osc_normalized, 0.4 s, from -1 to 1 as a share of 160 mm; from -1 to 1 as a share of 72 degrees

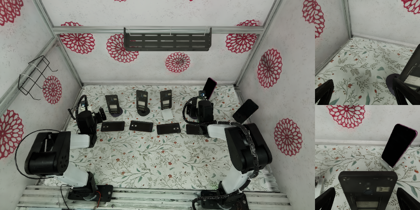R 463 -213 132, 92 3 -39, 4 -100 2, 93. L 390 385 126, 89 33 -30, 35 -94 2, 93. Camera -148 -35 867, 63 5 -78, 6 -100 -2

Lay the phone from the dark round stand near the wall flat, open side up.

[-0.001, 0.004, -0.004, -0.001, 0.000, -0.001, -1.00, 0.000, 0.000, 0.000, 0.000, 0.000, 0.000, -1.00]
